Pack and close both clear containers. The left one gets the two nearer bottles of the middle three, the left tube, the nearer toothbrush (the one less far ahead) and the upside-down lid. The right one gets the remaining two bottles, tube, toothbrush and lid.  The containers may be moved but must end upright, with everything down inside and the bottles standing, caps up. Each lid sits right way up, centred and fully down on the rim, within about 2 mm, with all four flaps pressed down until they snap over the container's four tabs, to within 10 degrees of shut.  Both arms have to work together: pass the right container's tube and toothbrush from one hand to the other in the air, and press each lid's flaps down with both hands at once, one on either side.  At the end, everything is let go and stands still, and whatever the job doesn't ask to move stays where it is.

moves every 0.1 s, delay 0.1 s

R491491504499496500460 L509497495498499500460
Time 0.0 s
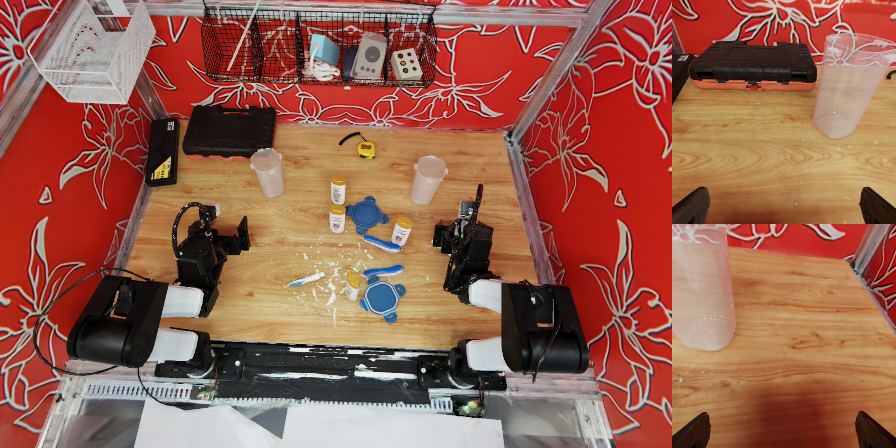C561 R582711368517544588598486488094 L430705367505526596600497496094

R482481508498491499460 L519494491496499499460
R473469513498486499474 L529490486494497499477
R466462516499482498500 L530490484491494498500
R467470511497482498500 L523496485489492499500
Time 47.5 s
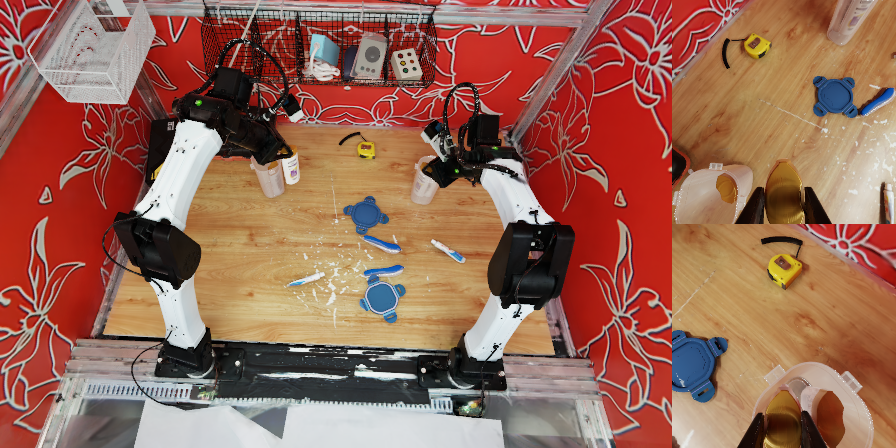C561 R559690396459576551578500563024 L471664390554578532554497416024

L457469524505467501490
L459472526506469501490
L463474526508472501490
L467483524507475501490
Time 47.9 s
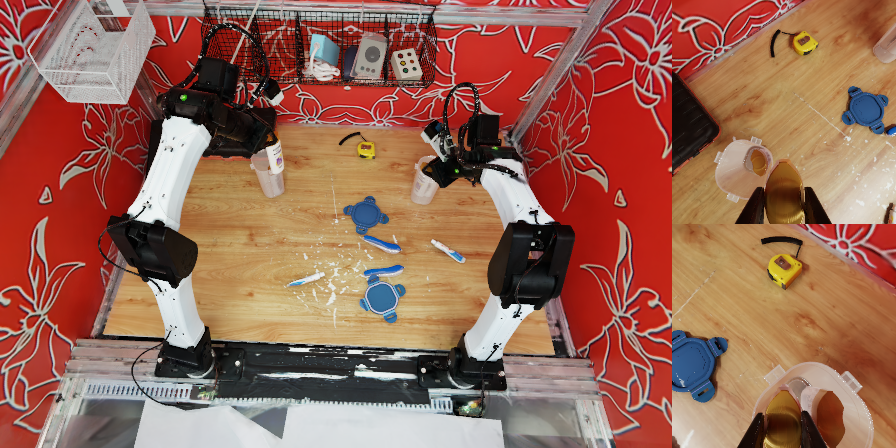C561 R559690396459576551578500563024 L462661396543579544575497434024

L473487521506480501490
L476488520506483501490
L478489519506486501490
L480489519507488501490
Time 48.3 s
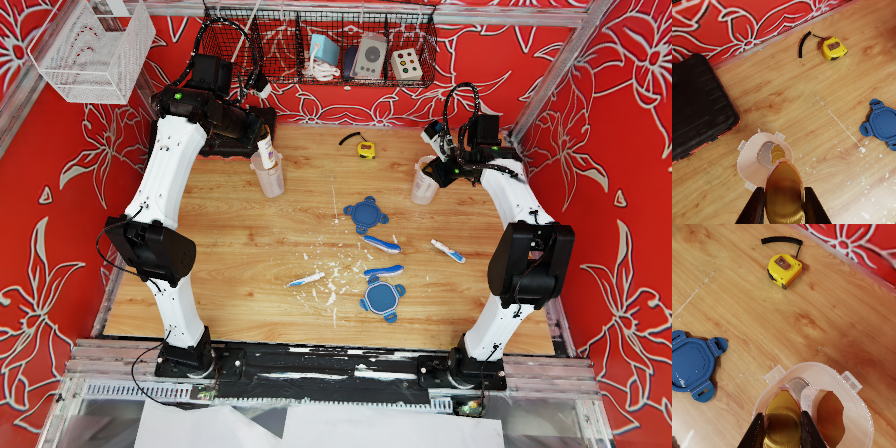C561 R559690396459576551578500563024 L456660399535579550584497446024

L481488519508489501490
L482486519508489501490
L482487518508490501490
L482488518507490501490
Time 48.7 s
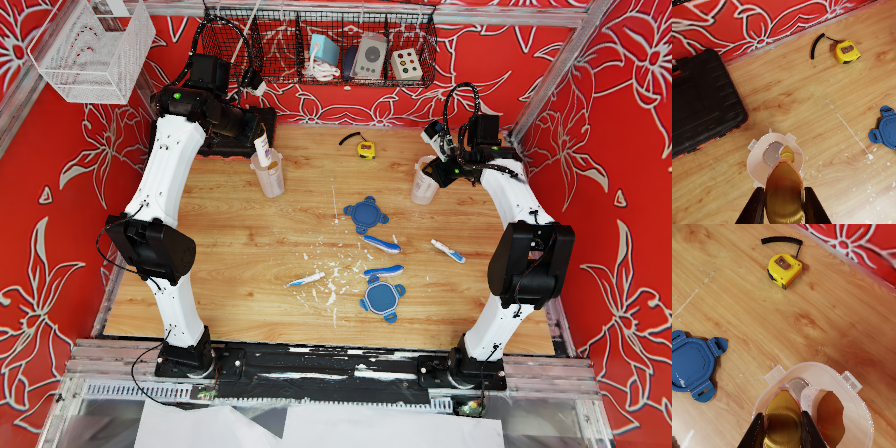C561 R559690396459576551578500563024 L454661401532579552587497451024

L484487516507491501490
L486486514507493502490
L488484513508494502490
L489483512508495502490
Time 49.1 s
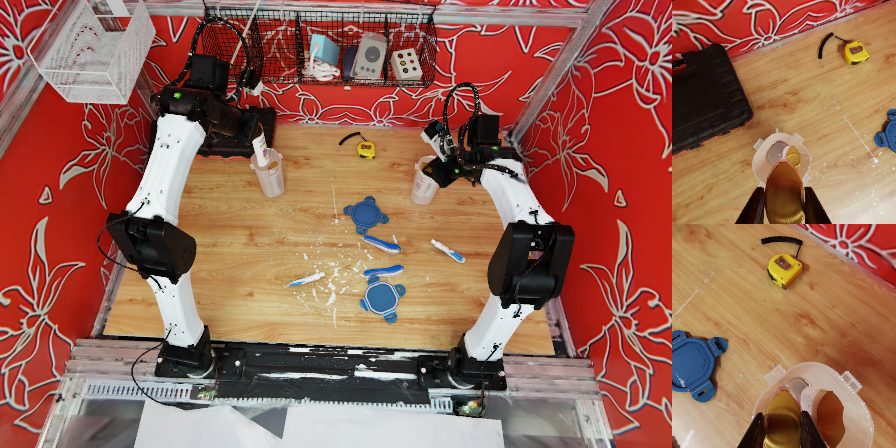C561 R559690396459576551578500563024 L452662403530580552589496454024

L489483511508495501490
L489483511508495501490
L491484510507495501490
L494487507506497501490
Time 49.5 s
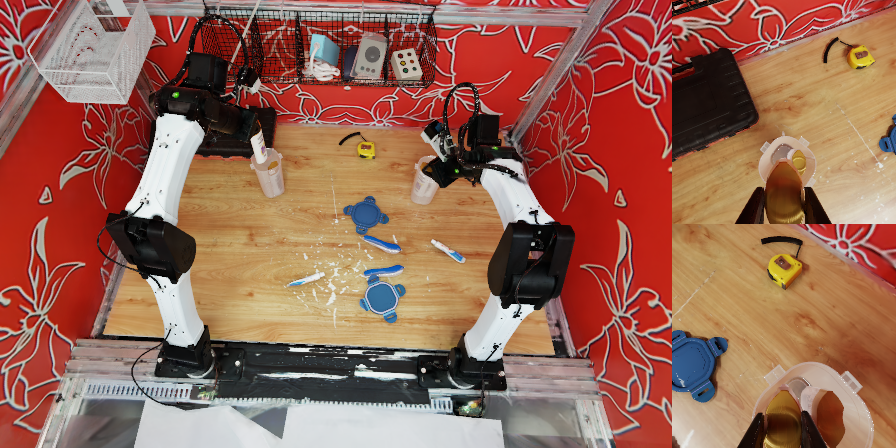C561 R559690396459576551578500563024 L451661405528578555590498457024

L498491504504498500490
L499496501
L500498498
L500499497
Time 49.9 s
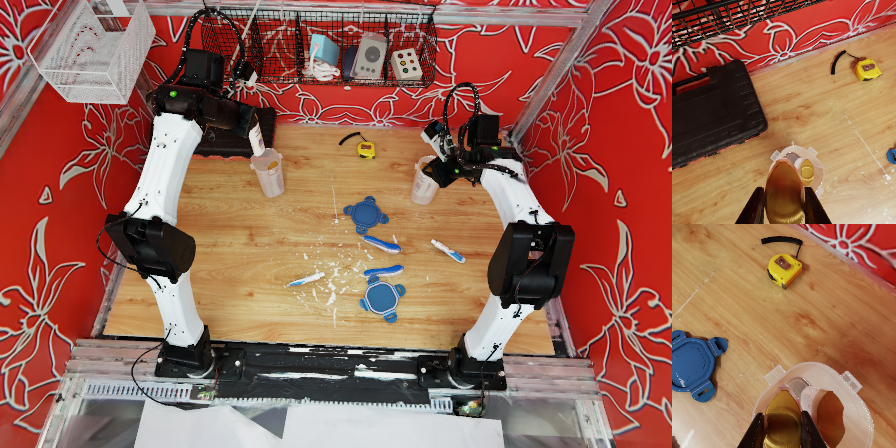C561 R559690396459576551578500563024 L450658407526576559591500459024

L500499497
L500499497
L500499497
L500500497
L500499497
L500498498
L501497499
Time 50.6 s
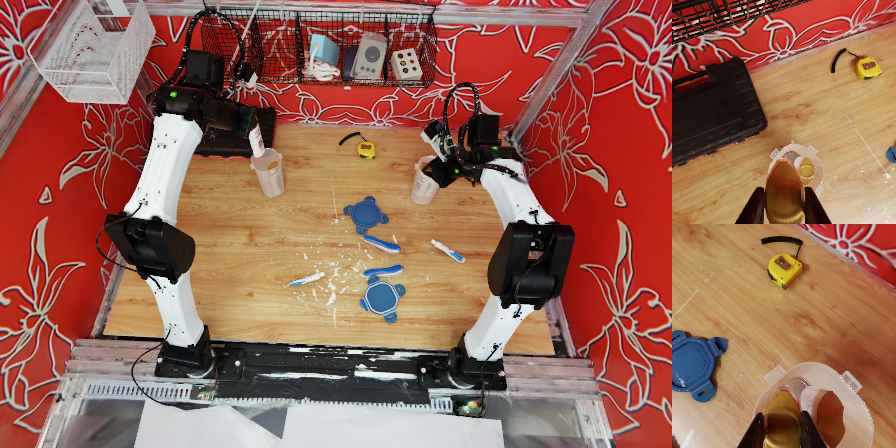C561 R559690396459576551578500563024 L450659406526576559591500459024

L501497499
L501498499
hold
hold
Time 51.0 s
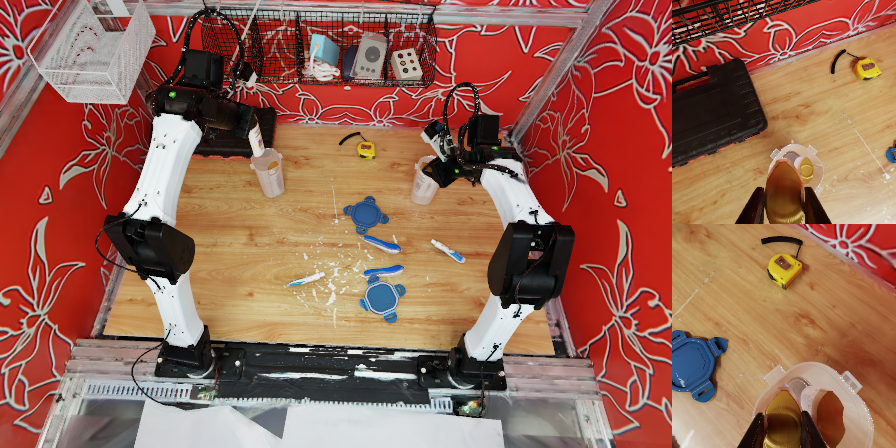C561 R559690396459576551578500563024 L450658406526576559591500459024

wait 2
L502504502502504500490
L503507504504507499490
L502513505503506499490
L500516506503504500490
L501517507504502500490
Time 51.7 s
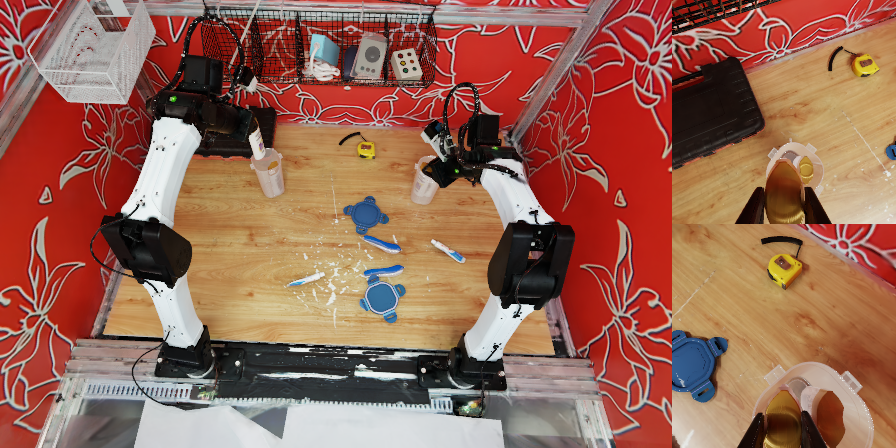C561 R559690396459576551578500563024 L449662406529576559590499457024

L502518506504502500490
L502518507504502500490
L502517508505502500490
L502521507504501500490
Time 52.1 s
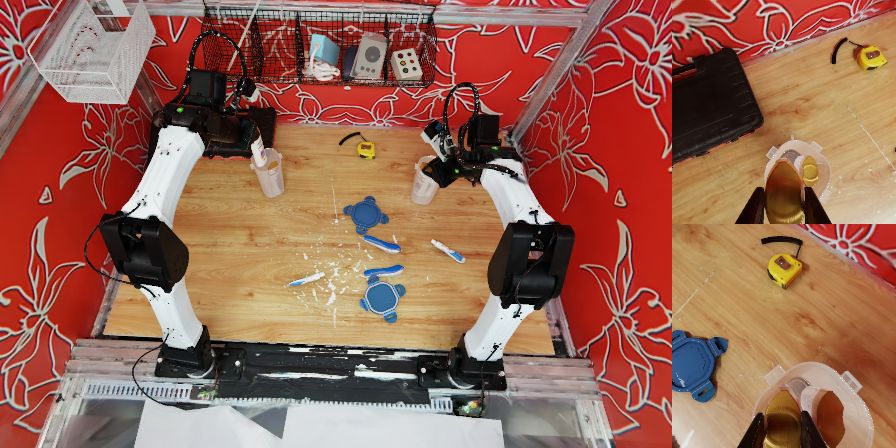C561 R559690396459576551578500563024 L449669406529576558590499456024

L502525505504501500490
L503527505503501500490
L503525504
L503516505503502500490
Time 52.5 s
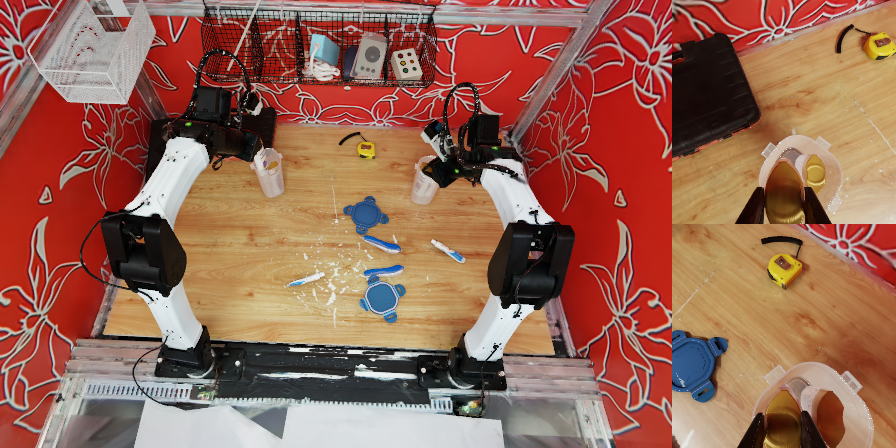C561 R559690396459576551578500563024 L449679405529576558590499456024

L503512505503502500490
L503509505503502500490
L503512503
L503514501
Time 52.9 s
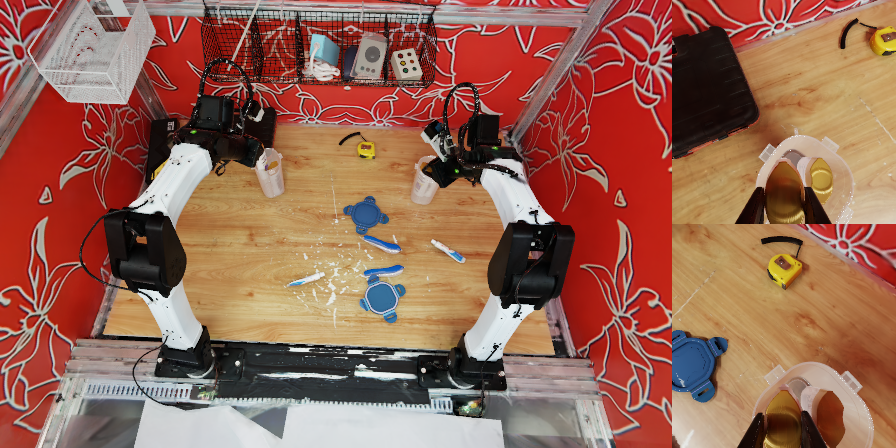C561 R559690396459576551578500563024 L449684406529576559590499456024

L503509502
L502506502
L501506503
L499509501500502500490
